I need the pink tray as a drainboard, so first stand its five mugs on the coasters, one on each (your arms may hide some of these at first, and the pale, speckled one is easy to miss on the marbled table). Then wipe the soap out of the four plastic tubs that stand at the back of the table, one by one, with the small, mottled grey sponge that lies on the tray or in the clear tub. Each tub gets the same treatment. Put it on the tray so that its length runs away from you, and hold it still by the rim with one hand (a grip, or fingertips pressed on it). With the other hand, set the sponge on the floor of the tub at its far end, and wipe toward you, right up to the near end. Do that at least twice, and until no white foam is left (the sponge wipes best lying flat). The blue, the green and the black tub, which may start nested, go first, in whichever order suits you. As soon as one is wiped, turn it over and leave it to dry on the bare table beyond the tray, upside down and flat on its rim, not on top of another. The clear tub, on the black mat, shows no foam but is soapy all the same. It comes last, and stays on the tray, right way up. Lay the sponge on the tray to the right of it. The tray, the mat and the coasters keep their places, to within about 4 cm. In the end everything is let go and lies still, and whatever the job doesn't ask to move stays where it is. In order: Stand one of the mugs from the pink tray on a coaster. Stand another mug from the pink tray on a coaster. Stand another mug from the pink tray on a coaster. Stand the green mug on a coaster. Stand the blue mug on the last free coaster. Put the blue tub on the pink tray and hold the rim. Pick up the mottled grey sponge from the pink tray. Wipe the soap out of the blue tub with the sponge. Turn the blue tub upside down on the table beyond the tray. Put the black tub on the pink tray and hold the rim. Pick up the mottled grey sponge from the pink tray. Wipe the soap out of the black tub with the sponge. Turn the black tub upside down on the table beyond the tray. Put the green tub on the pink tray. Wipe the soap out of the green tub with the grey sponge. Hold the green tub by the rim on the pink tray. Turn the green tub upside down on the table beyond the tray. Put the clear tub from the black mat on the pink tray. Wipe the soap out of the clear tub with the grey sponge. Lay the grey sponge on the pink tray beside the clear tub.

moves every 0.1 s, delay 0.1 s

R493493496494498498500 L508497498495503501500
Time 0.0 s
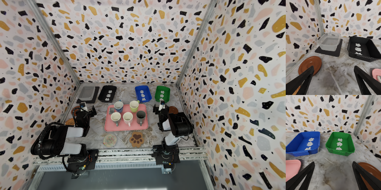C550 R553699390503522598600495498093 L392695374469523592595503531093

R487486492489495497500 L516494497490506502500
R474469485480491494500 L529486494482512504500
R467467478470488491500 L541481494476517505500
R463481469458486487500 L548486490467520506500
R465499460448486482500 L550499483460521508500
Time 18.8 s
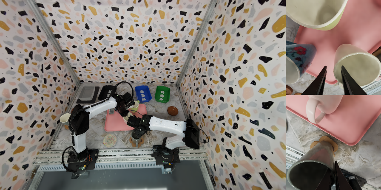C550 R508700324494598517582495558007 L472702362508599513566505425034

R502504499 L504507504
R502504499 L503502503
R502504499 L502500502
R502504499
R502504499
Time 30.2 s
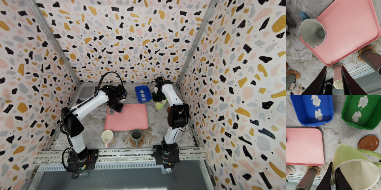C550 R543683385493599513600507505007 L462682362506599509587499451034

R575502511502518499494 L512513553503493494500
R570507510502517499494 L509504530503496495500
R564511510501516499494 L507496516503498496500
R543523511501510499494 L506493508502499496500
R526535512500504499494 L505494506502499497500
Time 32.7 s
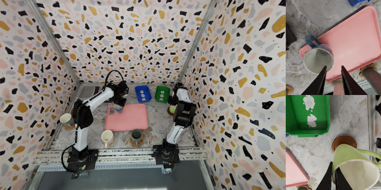C550 R578700389498599515597506475007 L465693378511599512590495458034

R502510504 L503528505
R502507504 L503523505
R501507502 L502514504
R501507501 L501509503
R501507501 L501505502
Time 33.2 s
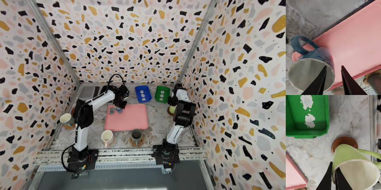C550 R578702389498599516597505475007 L466702379511599512590495458034

R501507501 L500505500
R500507501 L499505499
R500507501 L499505499
R501507501 L499505499
R501507501 L499504499
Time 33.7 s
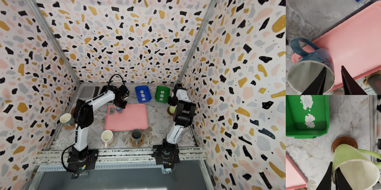C550 R578702389499599516597505475007 L466702380512598513590495458034

R500507501 L499503499
R500507501
R501507501
R501507501
R501507501501501501520 L500500500500500500466
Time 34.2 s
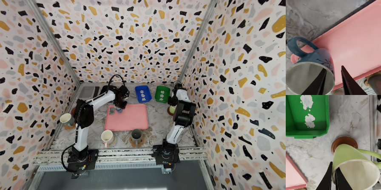C550 R578702389499599516597505475007 L466703379511599512590495458034

R500507501501501501520 L499500500500500500466
R500506501500501501515 L499500500500500500487
R501502501 L500500499499500500495
L500500499499500500495
L500500499499500500495
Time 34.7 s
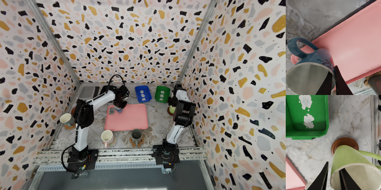C550 R578704390499599517597505475025 L466703380511599513590495458006

R500489500 L500490499
R499479500 L500481499
R499461502 L500462499
R498449503500499500500 L499443499
R493450517503496502500 L492433502503497499495
